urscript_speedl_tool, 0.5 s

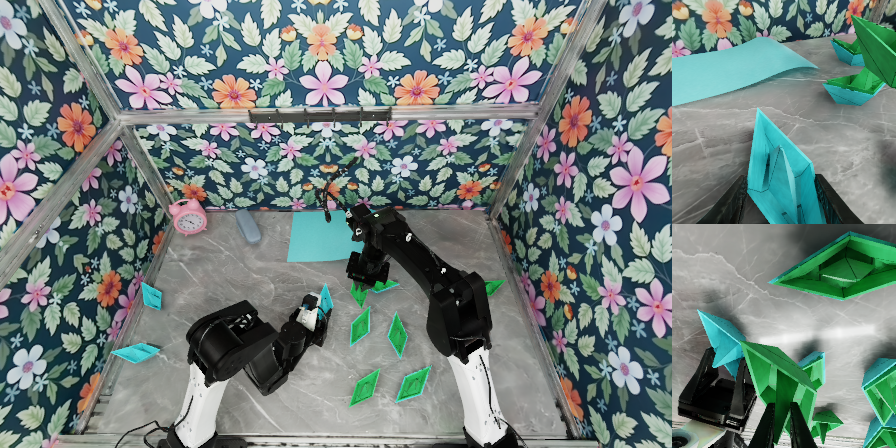R 40 786 451, -21 97 -10, 95 18 -26, 10. L -69 876 432, 42 29 86, 90 0 -44, 49. Camera 910, -2 76 65, 100 3 0

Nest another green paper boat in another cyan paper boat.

speedl(in_tool([0.001, -0.012, 0.013, 0.00, 0.01, 0.05]), a=5) # right
rq_move(230) # right
speedl(in_tool([-0.011, 0.005, 0.004, -0.01, 0.00, -0.01]), a=5) # left
rq_move(124) # left
